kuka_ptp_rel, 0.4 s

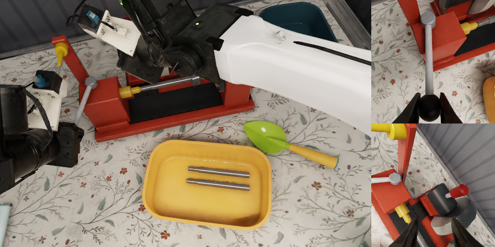R joints 37 114 101 -25 5 -27, 463 31 215, 67 41 -62, 72 -57 40, 47. L joints -19 80 56 -27 0 2, 356 180 148, 59 -21 -78, -36 -93 -3, 28. Camera 61 -12 625, 48 -4 -88, -22 -97 -8

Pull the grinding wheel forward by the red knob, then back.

R: PTP_REL {A1 -1.34, A2 5.78, A3 12.91, A4 -0.97, A5 0.14, A6 13.02}
R: GRIP(60.7)
L: PTP_REL {A1 0.04, A2 0.00, A3 0.00, A4 0.00, A5 0.09, A6 0.11}
L: GRIP(21.5)
